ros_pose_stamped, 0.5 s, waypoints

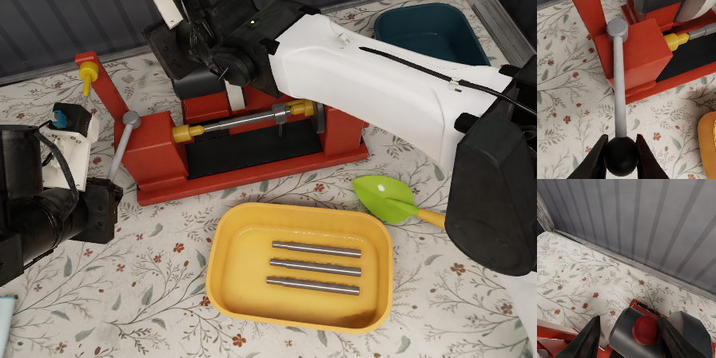R 548 49 212, 77 41 -48, 47 -88 0, 55. L 355 178 148, 60 -21 -77, -36 -93 -3, 28. Camera 61 -12 625, 48 -4 -88, -22 -97 -8
right_pose: {position: {x: 0.5478, y: 0.0494, z: 0.2117}, orientation: {x: -0.835, y: -0.209, z: -0.494, w: 0.122}}
right_gripper: {position: 0.0546}
left_pose: {position: {x: 0.3555, y: 0.1784, z: 0.1480}, orientation: {x: 0.924, y: -0.178, z: 0.334, w: 0.049}}
left_gripper: {position: 0.0278}

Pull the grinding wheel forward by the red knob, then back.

right_pose: {position: {x: 0.5591, y: 0.0362, z: 0.1828}, orientation: {x: -0.859, y: -0.199, z: -0.461, w: 0.103}}
right_gripper: {position: 0.0540}
left_pose: {position: {x: 0.3545, y: 0.1823, z: 0.1472}, orientation: {x: 0.929, y: -0.150, z: 0.333, w: 0.053}}
left_gripper: {position: 0.0212}
